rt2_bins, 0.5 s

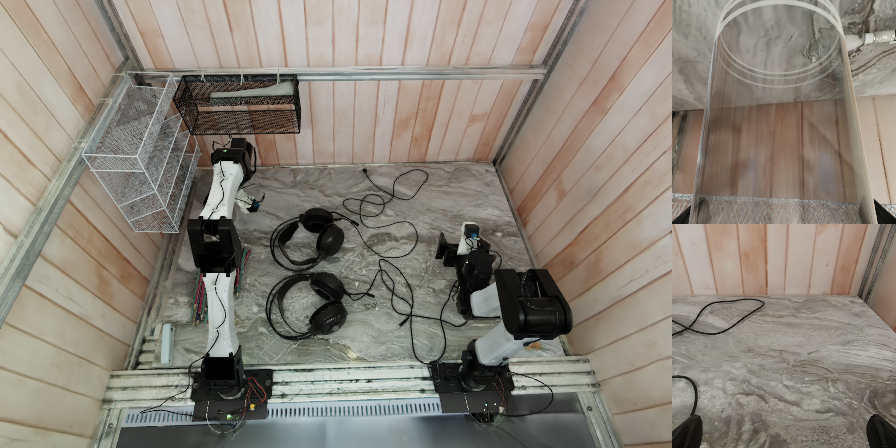R 365 -327 98, 97 -10 -21, -9 -100 3, 94. L 502 401 134, 13 64 -76, -98 19 -1, 86. Camera -192 46 986, 57 -1 -82, -3 -100 0

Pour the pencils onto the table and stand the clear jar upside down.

0 128 128 128 128 128 128 0 108 128 117 128 126 130 47
